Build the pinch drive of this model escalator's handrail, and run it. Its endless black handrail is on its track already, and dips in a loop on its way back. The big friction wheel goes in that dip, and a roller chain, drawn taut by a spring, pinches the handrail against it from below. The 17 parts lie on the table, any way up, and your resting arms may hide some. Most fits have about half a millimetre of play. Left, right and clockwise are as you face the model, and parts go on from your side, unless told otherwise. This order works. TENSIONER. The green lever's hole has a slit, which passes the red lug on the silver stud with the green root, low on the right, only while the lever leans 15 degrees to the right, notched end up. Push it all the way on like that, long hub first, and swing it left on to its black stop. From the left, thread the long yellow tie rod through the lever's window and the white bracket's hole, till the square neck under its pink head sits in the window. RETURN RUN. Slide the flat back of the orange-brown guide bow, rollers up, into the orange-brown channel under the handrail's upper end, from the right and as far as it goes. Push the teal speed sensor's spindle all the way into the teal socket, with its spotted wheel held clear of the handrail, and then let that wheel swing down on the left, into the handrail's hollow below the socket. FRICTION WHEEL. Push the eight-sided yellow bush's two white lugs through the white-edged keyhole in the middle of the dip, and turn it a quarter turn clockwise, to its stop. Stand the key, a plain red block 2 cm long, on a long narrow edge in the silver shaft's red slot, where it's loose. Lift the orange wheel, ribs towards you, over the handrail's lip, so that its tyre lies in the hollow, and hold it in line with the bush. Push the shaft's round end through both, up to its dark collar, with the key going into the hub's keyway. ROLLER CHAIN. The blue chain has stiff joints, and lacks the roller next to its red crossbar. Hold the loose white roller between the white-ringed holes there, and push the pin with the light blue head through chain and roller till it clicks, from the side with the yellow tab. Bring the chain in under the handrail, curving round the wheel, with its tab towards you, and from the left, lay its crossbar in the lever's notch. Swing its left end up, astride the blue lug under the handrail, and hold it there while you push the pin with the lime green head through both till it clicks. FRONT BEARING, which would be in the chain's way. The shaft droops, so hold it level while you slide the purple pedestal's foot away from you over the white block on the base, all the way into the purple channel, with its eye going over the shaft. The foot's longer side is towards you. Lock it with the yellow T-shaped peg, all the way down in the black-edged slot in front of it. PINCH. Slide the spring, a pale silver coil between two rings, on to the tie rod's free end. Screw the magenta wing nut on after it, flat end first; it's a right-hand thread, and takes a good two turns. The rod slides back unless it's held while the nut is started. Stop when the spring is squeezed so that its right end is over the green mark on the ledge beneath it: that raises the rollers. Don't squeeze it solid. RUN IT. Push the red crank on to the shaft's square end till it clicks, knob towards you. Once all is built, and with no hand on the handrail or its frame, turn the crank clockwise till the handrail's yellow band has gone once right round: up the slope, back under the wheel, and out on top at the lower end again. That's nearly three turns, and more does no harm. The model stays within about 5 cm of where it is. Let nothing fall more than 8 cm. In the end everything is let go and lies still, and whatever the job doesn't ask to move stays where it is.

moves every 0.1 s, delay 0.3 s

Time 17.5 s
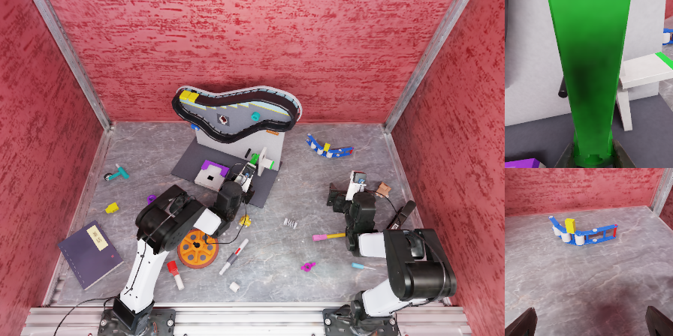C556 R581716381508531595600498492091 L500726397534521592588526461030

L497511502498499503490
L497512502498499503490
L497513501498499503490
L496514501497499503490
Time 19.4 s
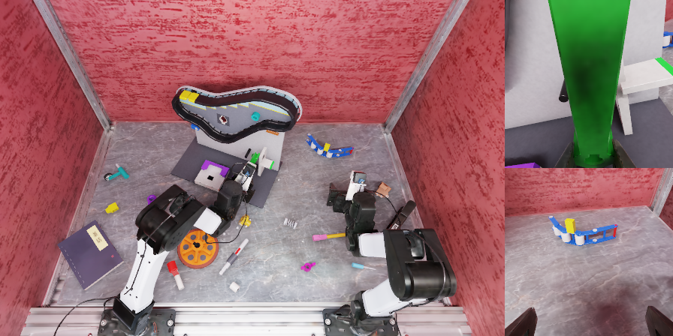C556 R581716381508531595600498492091 L500725398534521592588526461030

L494500488
L495497493
L496493498502498499490
L498491501503499499490
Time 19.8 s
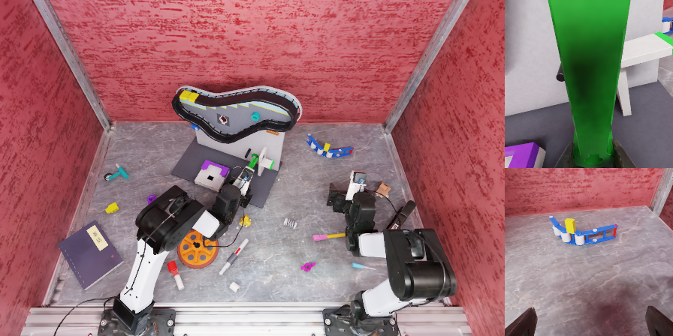C556 R581716381508531595600498492091 L498730395533525591588527461030

L499491502503499499490
L500491503503499499490
L502491503503499499490
L503492503
L502494503
L501497503
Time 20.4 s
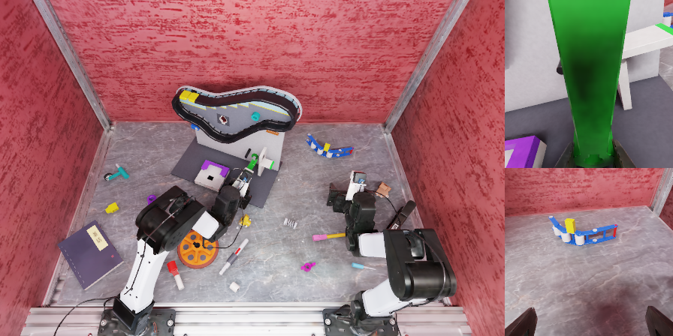C556 R581716381508531595600498492091 L497731394533526591588527461030

L501499502
L500500501
L500502501
L499502500
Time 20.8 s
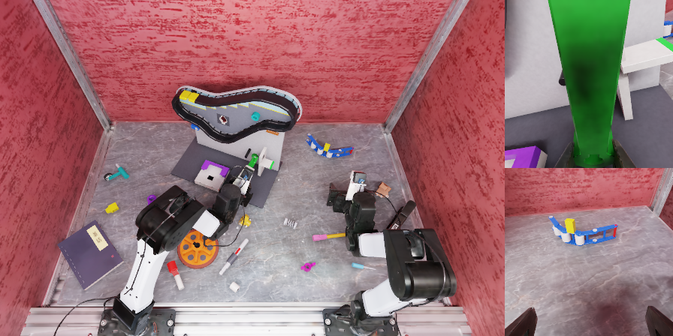C556 R581716381508531595600498492091 L498729395533523591588527461030

L499502500
L499503499
L499503499
L499503499
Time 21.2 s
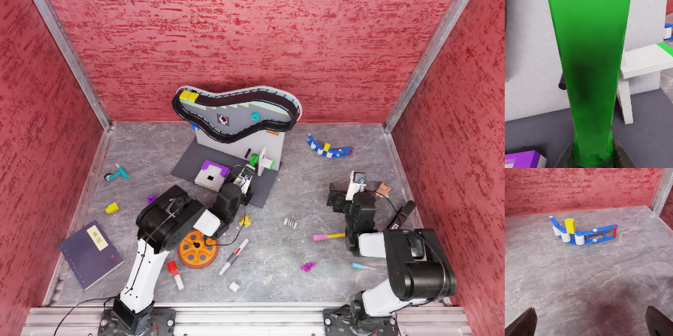C556 R581716381508531595600498492091 L499728396533522592588527461030

L499502499
hold
hold
hold
hold
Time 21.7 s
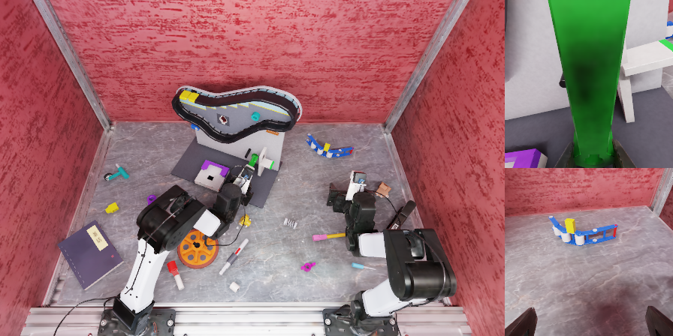C556 R581716381508531595600498492091 L498728396532523592588527462030

L501501501
L502500502499501500490
L502500503
L503499503
L504498503
L504499503
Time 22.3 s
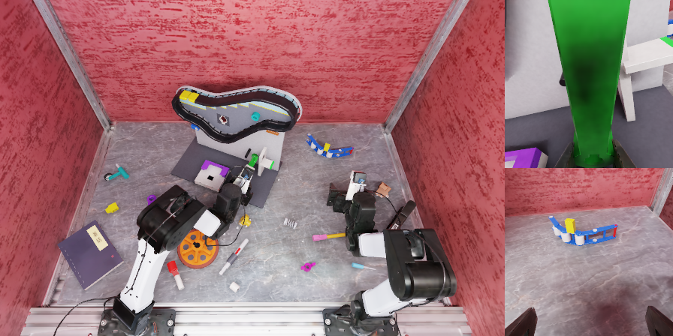C556 R581716381508531595600498492091 L498729396532523592588528462030

L504499503
L503499503
L503499503
L503499503
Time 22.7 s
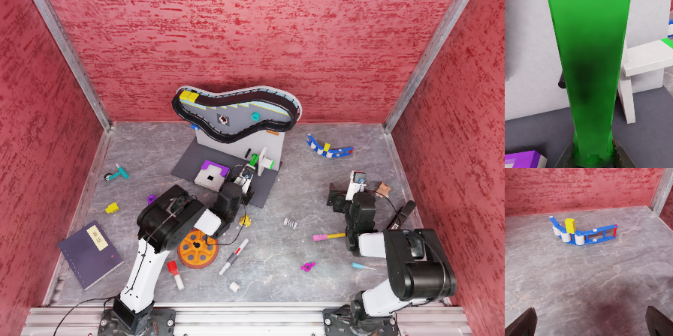C556 R581716381508531595600498492091 L499729397532523592588528462030

L503499503
L502499503
L502498503
L502499503
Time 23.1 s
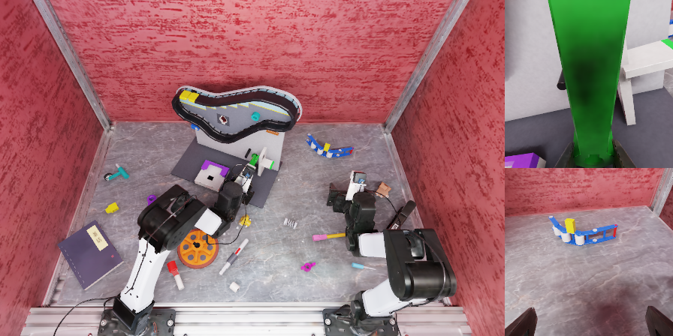C556 R581716381508531595600498492091 L499729397532524592588528462030

L502499503
L502499502
L501500502
hold
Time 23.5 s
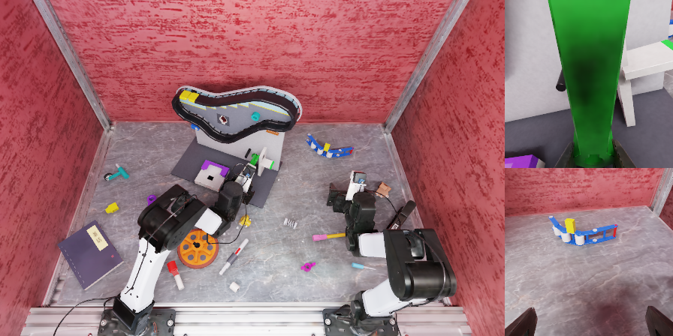C556 R581716381508531595600498492091 L500729398532524592588528462030

L501500502
hold
hold
L500499501
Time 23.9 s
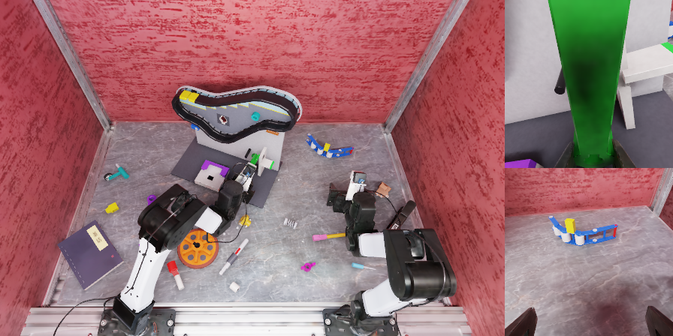C556 R581716381508531595600498492091 L500729398533524591588527461030

L501499501
hold
L501500501
L500500501
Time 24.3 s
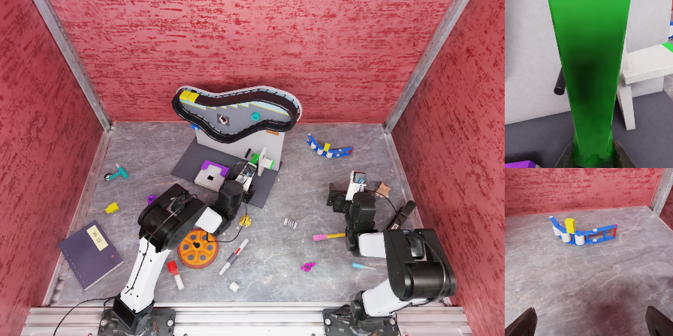C556 R581716381508531595600498492091 L500729399533524591588527461030

L501500502
hold
hold
hold
L501500501
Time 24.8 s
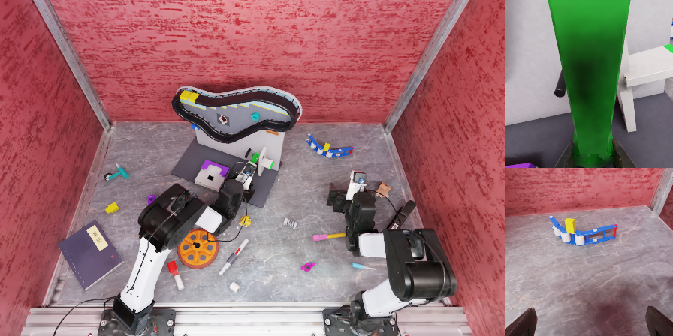C556 R581716381508531595600498492091 L500728399533523591588527461030

hold
L502500502
L502499503
L502498504
L502497504
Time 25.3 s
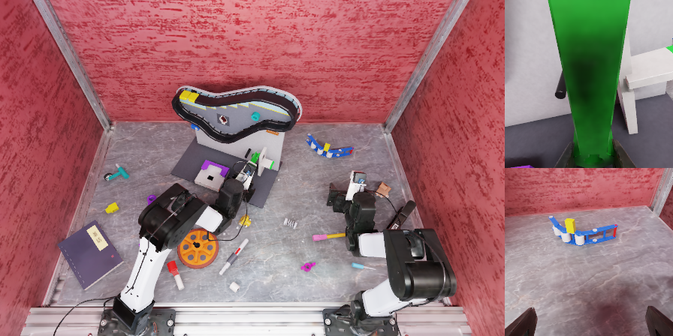C556 R581716381508531595600498492091 L500728400533523592588527462030

L502497505501500499490
L502496506
L503496508
L503496508
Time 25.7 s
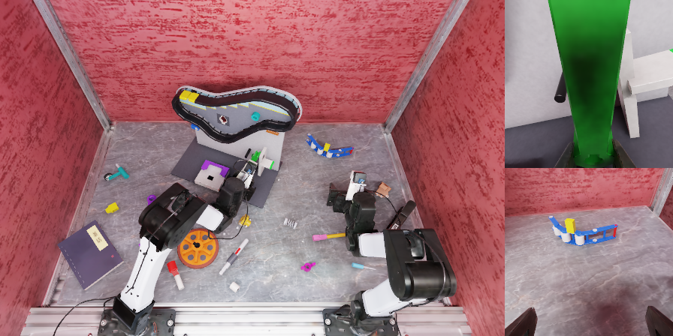C556 R581716381508531595600498492091 L501728401532524592588527462030

L503496509
L503496509
L503496507
L503496507
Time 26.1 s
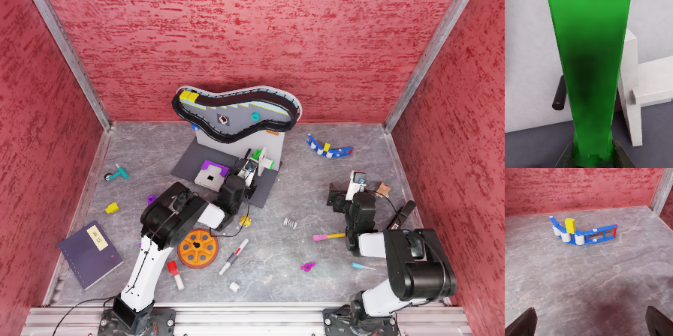C556 R581716381508531595600498492091 L501728403532523592588527462030

L503496508
L503496507
L503496508
L503496508
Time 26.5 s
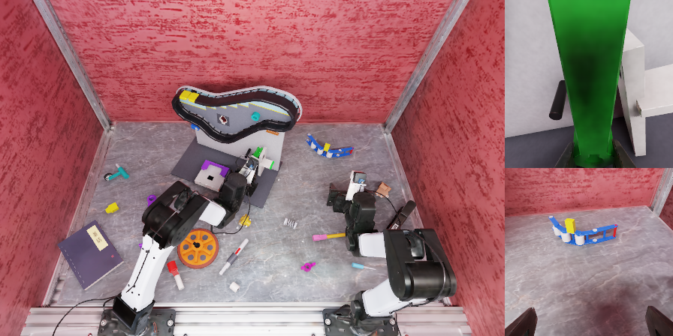C556 R581716381508531595600498492091 L502728405532524592588527462030

L503496507
L502496507
L502496507
L502496507
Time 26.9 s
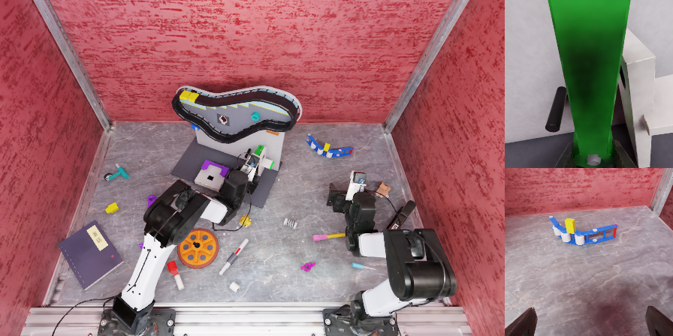C556 R581716381508531595600498492091 L503728407532524592588527462030

L502497506
L502497504
L502496504
L502496505
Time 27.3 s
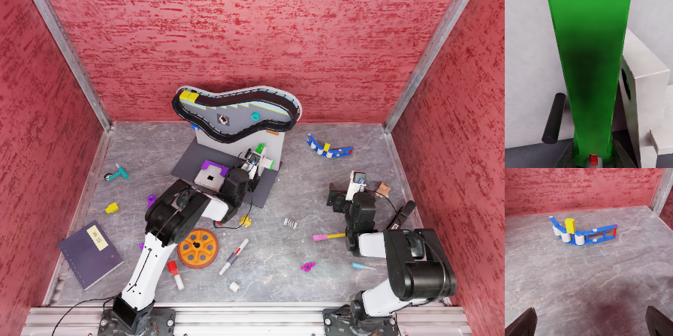C556 R581716381508531595600498492091 L504728409532524592588527462030

L502496505
L500500500500500500490
hold
L500500499
hold
L501500501
L501500502
L501500502498500496490
L502501502496501492490
L502500502494501486490
L502500502492501481490
L502500502490502476490
L502500502489502473490
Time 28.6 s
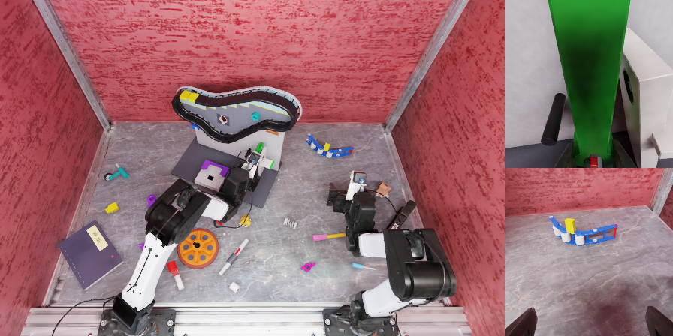C556 R581716381508531595600498492091 L504728410532524592589525462030

L502500501489502473490
L502500501489502474490
L503500501490502476490
L503500502491502478490
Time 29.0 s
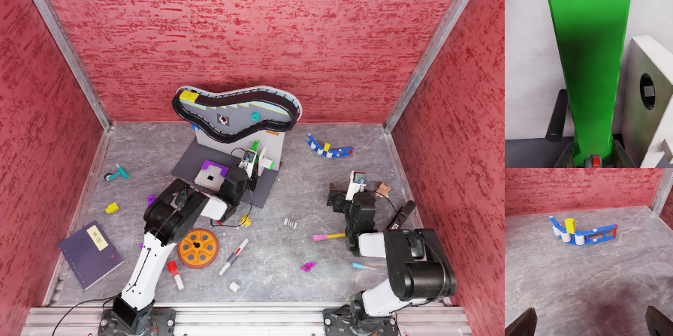C556 R581716381508531595600498492091 L504728410535524591592510462030

L502500502493502483490
L503500501494502486490
L502500502496501490490
L503500501497501493490
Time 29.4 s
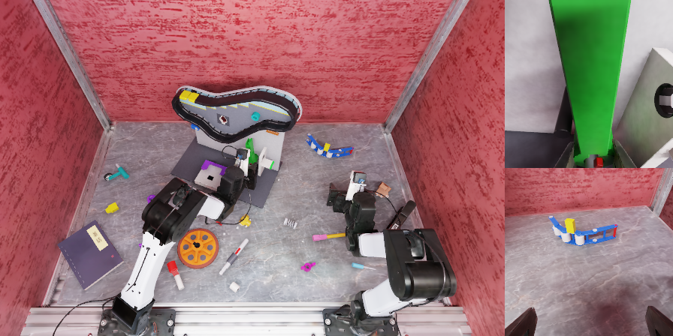C556 R581716381508531595600498492091 L504728410540523588591486462030

L502500502498501495514
L502500502498501495507
L502500502498501496506
L501501500498500497500
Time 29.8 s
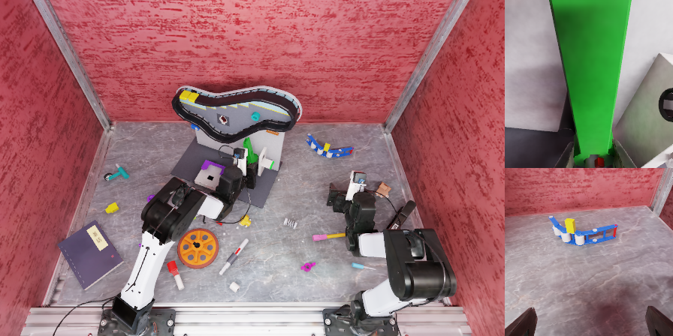C556 R581716381508531595600498492091 L504728410542523588590479462030

L500503499
L499503499
L499503499
L499503499
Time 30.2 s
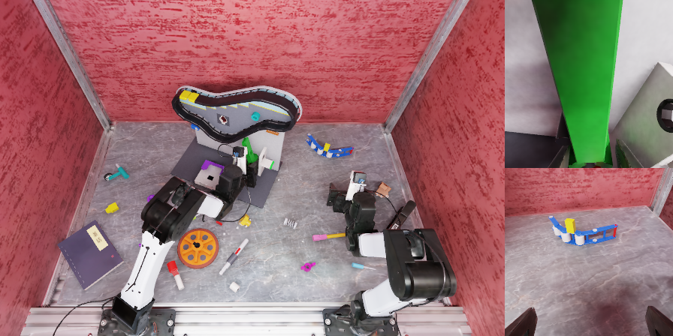C556 R581716381508531595600498492091 L505727410544522587589475462037

L499503499
L499503499
L499502499
L499502499
hold
L500502499
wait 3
R509491500498500501500 L496498485500501501500
R517481501496500503500 L492494471
R516480501497500503500 L493489473
R512476500497498503500 L508470478504504500516
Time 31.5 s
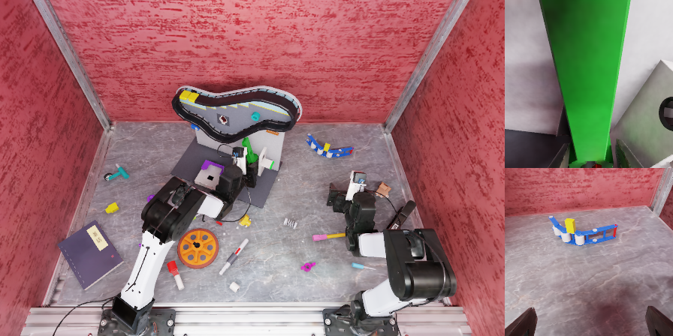C556 R581716381508531595600498492091 L505728410544523587589474462037

R509485495494496503500 L523465476503507501516
R509486492492496504500 L531468469502509504509
R511480490493497504500 L534473465500510506500
R508478487494496505500 L533479466498511508500
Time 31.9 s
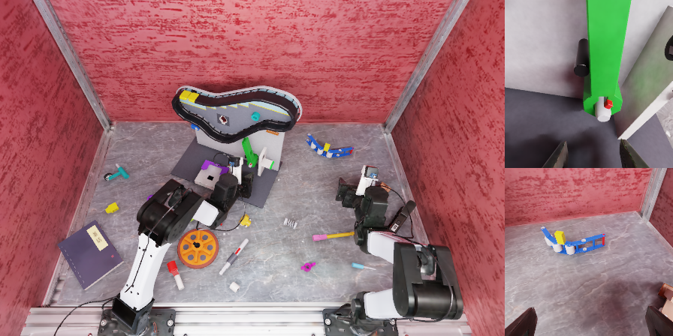C556 R587709381509532594600501490091 L501733401544530585589476462048

R507479484493496505500 L530485466497510510500
R503488488494496504500 L519487476498507508500
R501486484494496505500 L521487476498509509500
R502482479493496506500 L525485475498510510500
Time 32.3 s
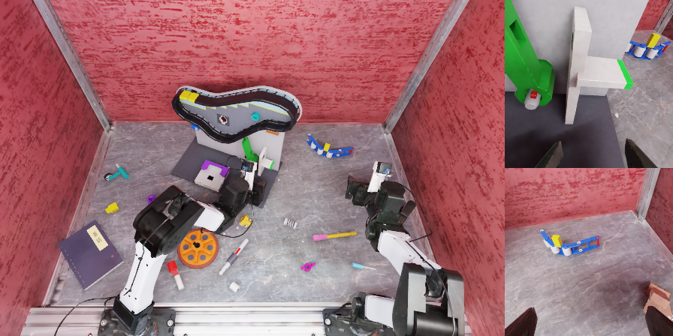C556 R592703379508536593599504490091 L511728392551533579586479454052

R504477478495497505500 L527482476499511509500
R501471474496497506500 L533478475500514509500
R496475470495496507500 L533478475499515510500
R495482471494496507500 L527479480499513509500
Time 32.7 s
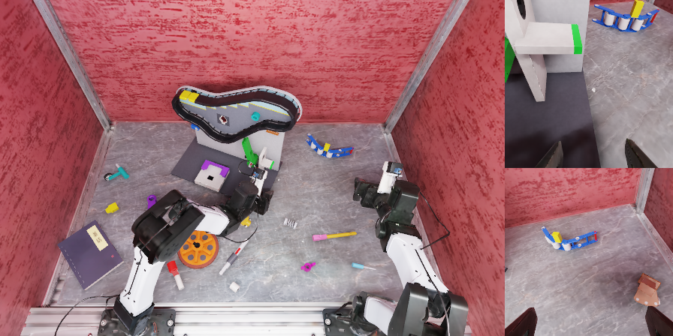C556 R595696373505541591599509490091 L518731382554546571583485446052

R493483472495496507500 L529480478498515511500
R491485472495496507500 L530482475497517512500
R491490479496496505500 L533482472496520513500
R492493487497496503500 L533485469495522514500
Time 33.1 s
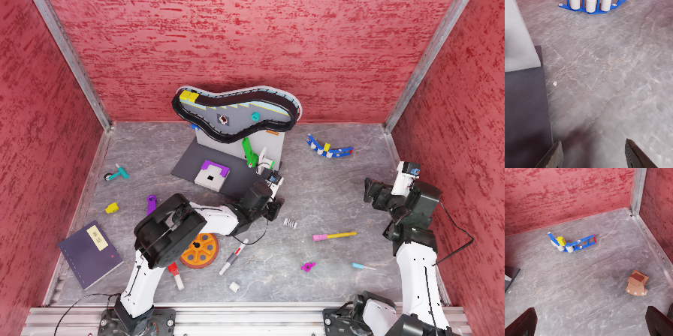C556 R597687366503541591599514490091 L527731375557554561577491436052

R493498494498496502500 L528491467493523516500
R495499497498497501500 L524498466492523517500
R496496498 L519504464491523518500
R497495499 L515507461489524519500
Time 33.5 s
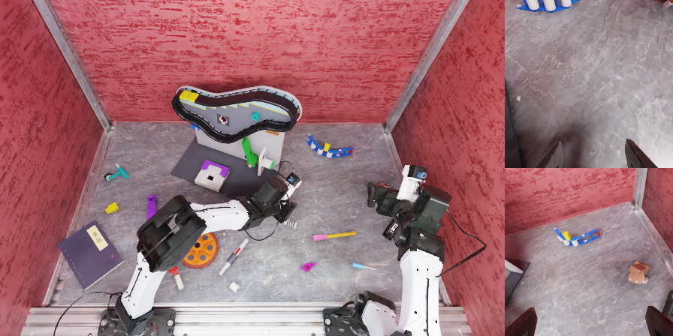C556 R596684360500544590598518491091 L535726370560562551567496426052

R498495500 L512503458489525518500
R499496500 L510498456489525516500
R499498500 L505495453488525515500
L502495453488524514500
